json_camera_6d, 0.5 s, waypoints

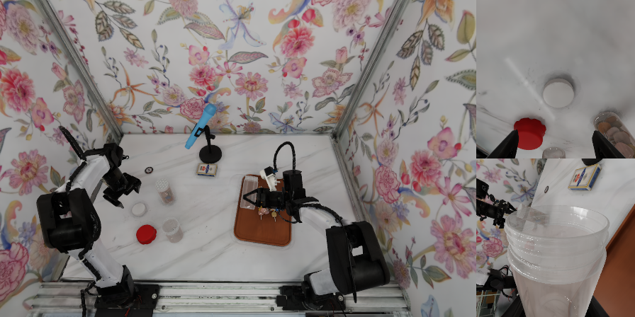R 45 145 869, -86 2 52, 51 23 83, 54. L -423 153 906, 2 64 77, 51 -67 55, 74. Camera 898, -1 -63 -78
{"right": {"position": [0.045, 0.145, 0.869], "rotation": [0.098, -0.973, 0.208, 0.507, 0.229, 0.831], "gripper": 0.054}, "left": {"position": [-0.423, 0.153, 0.906], "rotation": [-0.862, -0.381, 0.334, 0.507, -0.668, 0.546], "gripper": 0.074}}

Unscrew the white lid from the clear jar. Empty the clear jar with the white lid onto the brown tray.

{"right": {"position": [-0.083, 0.224, 0.816], "rotation": [-0.117, -0.929, -0.352, 0.122, -0.365, 0.923], "gripper": 0.043}, "left": {"position": [-0.423, 0.153, 0.906], "rotation": [-0.862, -0.381, 0.334, 0.507, -0.668, 0.546], "gripper": 0.074}}
